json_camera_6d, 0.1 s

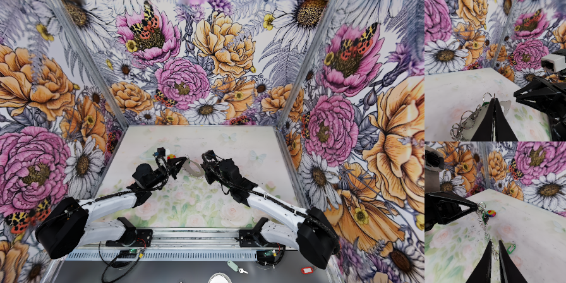R -40 111 769, -68 -30 67, 71 -51 49, 12. L -135 84 769, 77 -51 39, 60 34 -73, 2. Camera 875, 0 -65 -76
{"right": {"position": [-0.040, 0.111, 0.769], "rotation": [-0.194, -0.808, -0.557, 0.706, -0.509, 0.493], "gripper": 0.012}, "left": {"position": [-0.135, 0.084, 0.769], "rotation": [-0.240, -0.792, -0.562, 0.597, 0.337, -0.728], "gripper": 0.002}}

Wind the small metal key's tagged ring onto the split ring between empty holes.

{"right": {"position": [-0.035, 0.104, 0.795], "rotation": [-0.310, -0.845, -0.435, 0.770, -0.492, 0.407], "gripper": 0.012}, "left": {"position": [-0.173, 0.088, 0.783], "rotation": [-0.214, -0.819, -0.533, 0.610, 0.314, -0.727], "gripper": 0.000}}
